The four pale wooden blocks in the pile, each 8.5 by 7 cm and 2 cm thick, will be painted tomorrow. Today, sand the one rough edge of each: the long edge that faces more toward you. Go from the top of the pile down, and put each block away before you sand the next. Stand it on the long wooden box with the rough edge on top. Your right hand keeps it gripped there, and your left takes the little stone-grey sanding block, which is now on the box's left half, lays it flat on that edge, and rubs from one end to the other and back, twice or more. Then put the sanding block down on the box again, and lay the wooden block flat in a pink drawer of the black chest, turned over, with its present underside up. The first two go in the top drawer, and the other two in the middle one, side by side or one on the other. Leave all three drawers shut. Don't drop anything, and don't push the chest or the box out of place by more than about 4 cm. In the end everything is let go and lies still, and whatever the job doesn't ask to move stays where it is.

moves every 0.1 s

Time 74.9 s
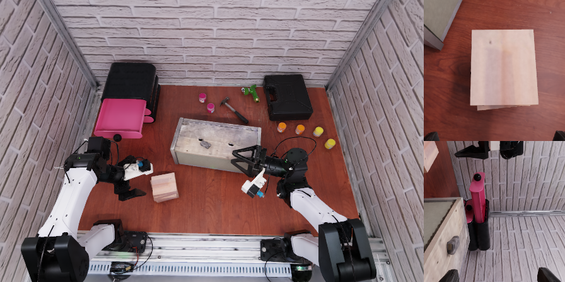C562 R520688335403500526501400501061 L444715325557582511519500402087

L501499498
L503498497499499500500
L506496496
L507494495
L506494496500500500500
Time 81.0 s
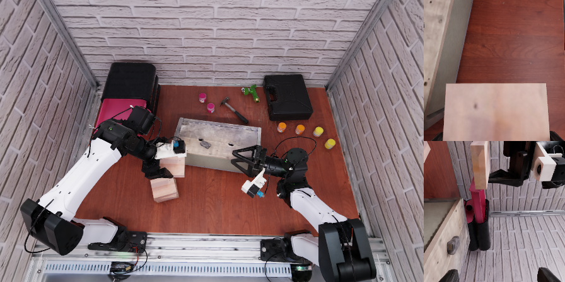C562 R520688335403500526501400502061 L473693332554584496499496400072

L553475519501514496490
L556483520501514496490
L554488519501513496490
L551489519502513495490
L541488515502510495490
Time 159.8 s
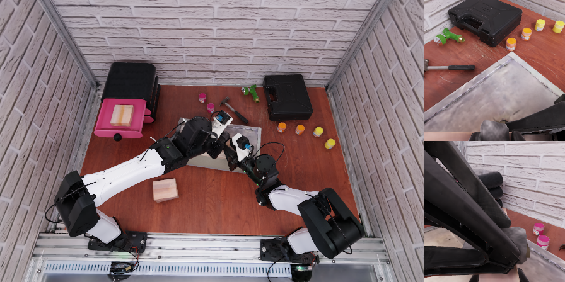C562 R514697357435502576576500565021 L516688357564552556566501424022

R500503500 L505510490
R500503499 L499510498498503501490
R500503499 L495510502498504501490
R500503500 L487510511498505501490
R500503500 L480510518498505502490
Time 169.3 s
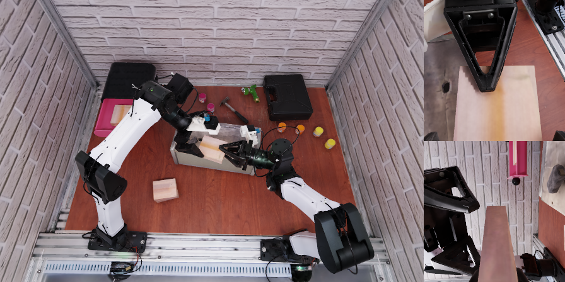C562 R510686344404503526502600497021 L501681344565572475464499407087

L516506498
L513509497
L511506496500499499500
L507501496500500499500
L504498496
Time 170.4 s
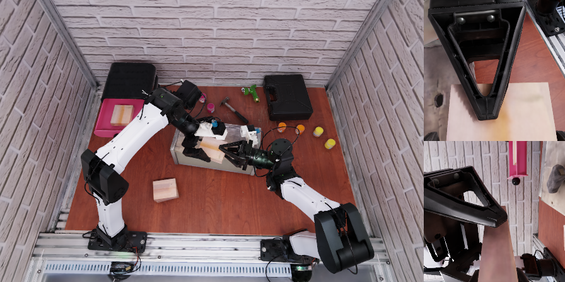C562 R510686344404503526502600497021 L505686342565571473463497407087

L499494497
L499493498
L499493498
L500494499
L500497499
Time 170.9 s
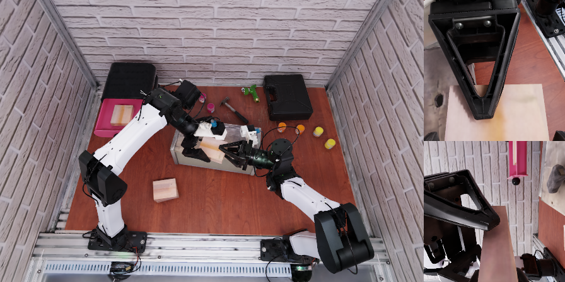C562 R510686344404503526502600497021 L505685342565571473464498407087

hold
hold
hold
L500500501499500500467
L500500501499500500467
L500500501499500500482
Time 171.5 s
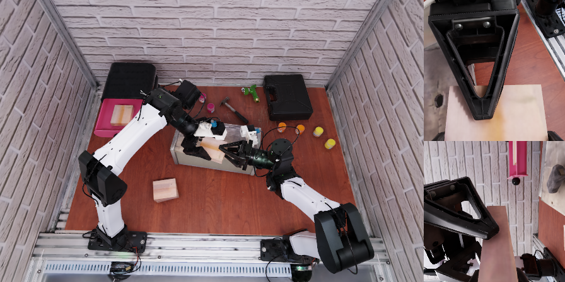C562 R510686344404503526502600497021 L505685342565571473464498407072

L501500501500500500483
L501500501500500500483
hold
R500500500501500500528
R500500500501500500528
R500501500500501500521
R500504499
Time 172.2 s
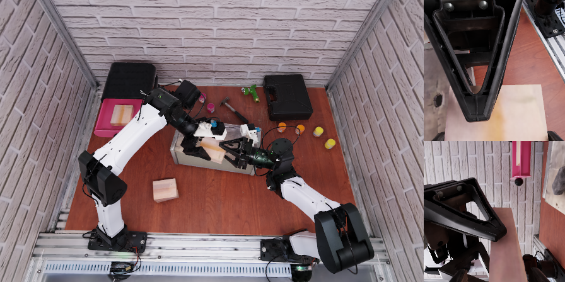C562 R510684344404502526501600499047 L505684341565571473464498407072

R500505499
R500505499
R504505496498499499500 L497501501
R507506494498498499500 L493500501
R516506490498497499500 L483498507500498499490
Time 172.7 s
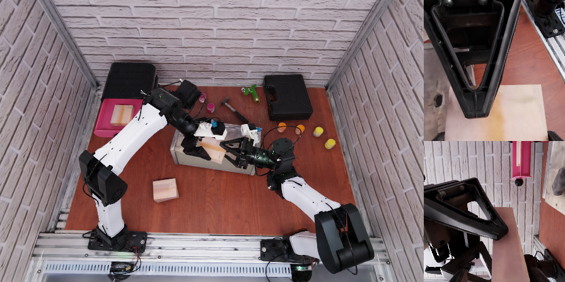C562 R511684344404502526501600499047 L505685342565571473464498407072

R524506486497497499500 L474497513501496499490
R529506485497497499500 L460496523501486499490
R530506485498497499500 L451495527501478499490
R523507488497498499500 L442493528501470499490
R516508491497499499500 L439487531504465498490
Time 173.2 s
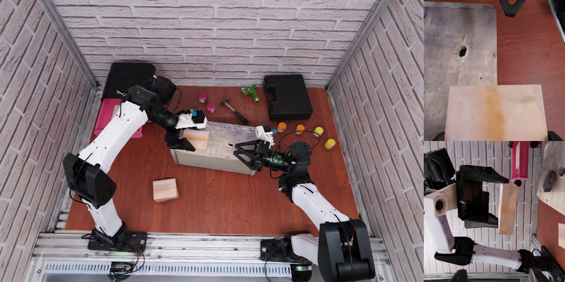C562 R523683342404501529501600500047 L488686352569571488488494401072

R507508493496498500500 L436488533505462499490
R502508494496498500500 L436492535504461500490
R500508495496498500500 L436495537503460501490
R500507496497499500500 L435497538503459501490
R500507497497499500500 L434497538503459501490
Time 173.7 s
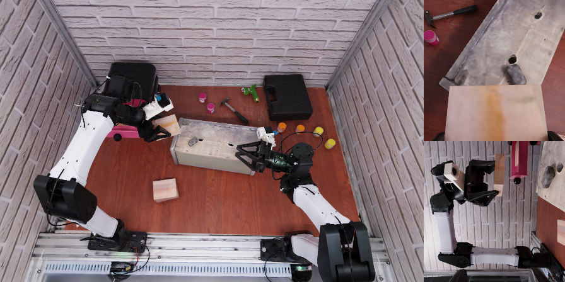C562 R524684341404501527501600500047 L463685366566572522538494408072

R500506497497499500500 L432495538504458502490
R500505498 L432493538505458502490
R500503499 L431493538506457502490
R501502500 L434495535506456503490
R500501500 L436495534506455503490
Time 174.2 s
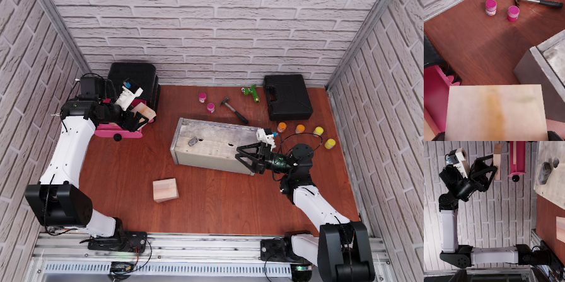C562 R524685340404502526501600498047 L440687378548574548575494435072

L441496530506455503490
L442496528507455503490
L446496524507458504490
L449495522507460504490
L459493519507470504490
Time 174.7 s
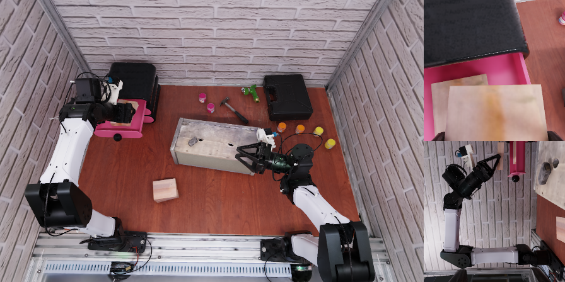C562 R524685340404502526501600498047 L422690387516576563598495480072

L468495515507478504490
L477497512506486504490
L483497510505490504490
L486497508505493504490
L487497507505494504490
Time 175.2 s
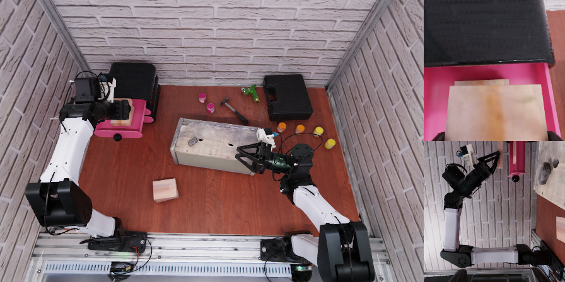C562 R524685340404502526501600498047 L418690389508575565600496491072

L488496507505495504490
L489496507505496504490
L490495506504496503490
L492495505504497502490
L495496503503498501490
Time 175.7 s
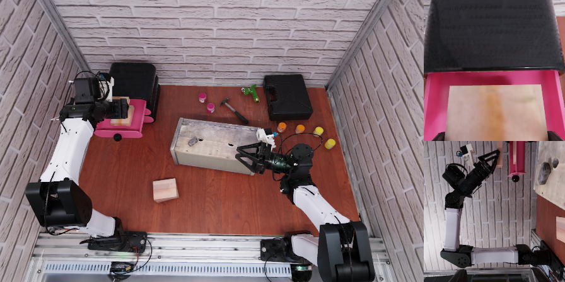C562 R524685340404502526501600498047 L416690390504573568600499495072

L498497501
L500498499
L501497499
L501497499
L501498499
L501498498
L501497499
L501498499
L501498499
L501498499
L500500501501500501490
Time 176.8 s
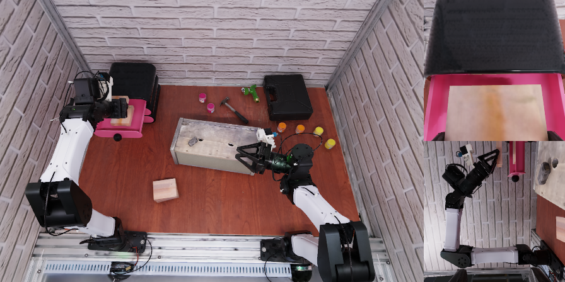C562 R524685340404502526501600498047 L415690391503573569600499496072

L500502503502500501490
L501511505
L501518506
L501523506
L501523506
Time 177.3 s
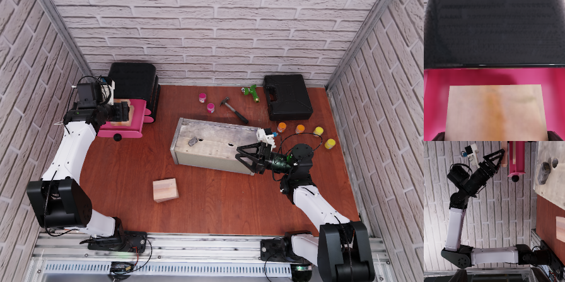C562 R524685340404502526501600498047 L415695391503573569600499496072

L502520506
L502516506501501500490
L501511505
L501509505
L501509504
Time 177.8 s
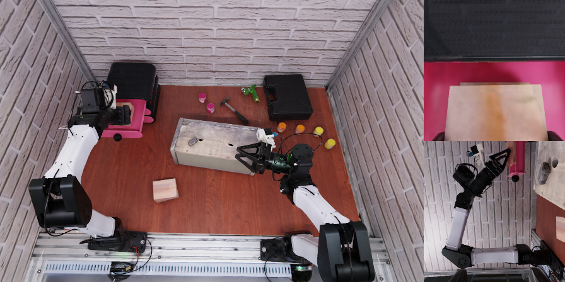C562 R524685340404502526501600498047 L415700391503572569600500496072

L501508503
L501505503
L501505503
L501505503
L501505502
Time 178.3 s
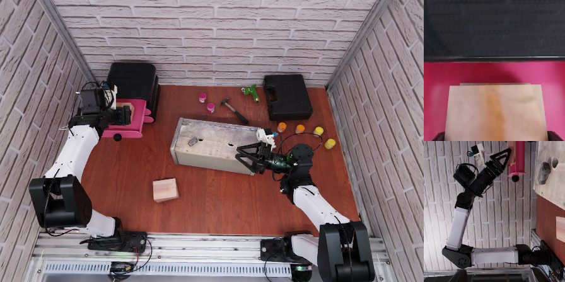C562 R524685340404502526501600498047 L415700391503572570600500496072

L501506502
L501506501
L501506501
L501505501
L501504501
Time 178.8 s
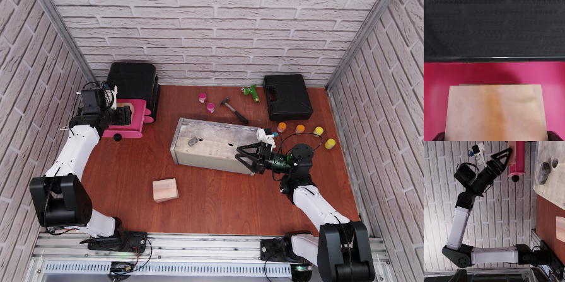C562 R524685340404502526501600498047 L415701392503572569600500496072

L501502500
hold
hold
hold
L500500500499500500514
L500500500499500500510
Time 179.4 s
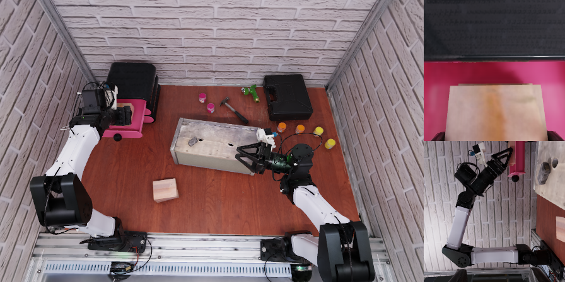C562 R524685340404502526501600498047 L415702392503572569600500496073

L500500500499500500508
hold
hold
hold
L500500497
L500501494496500500500
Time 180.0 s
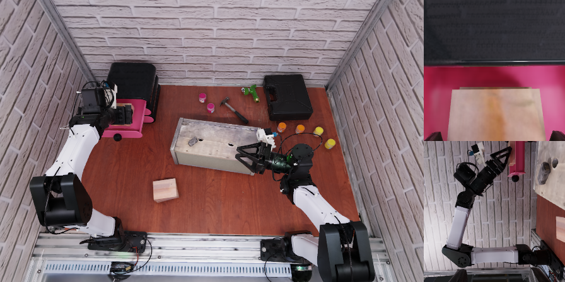C562 R524685340404502526501600498047 L415701392503572570600500496082

L501493493495500500500
L501486493495500500500
L500476493497500500500
L500472491
L501475481499500500500
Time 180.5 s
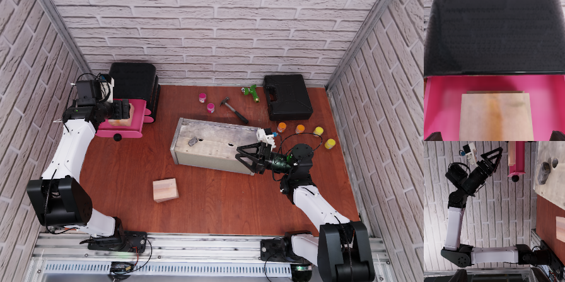C562 R524685340404502526501600498047 L415691392503572569600500496082

L501477472501501500500
L501488453503501500500
L502494440506501500500
L500503433506501499493
L499504437508501499493
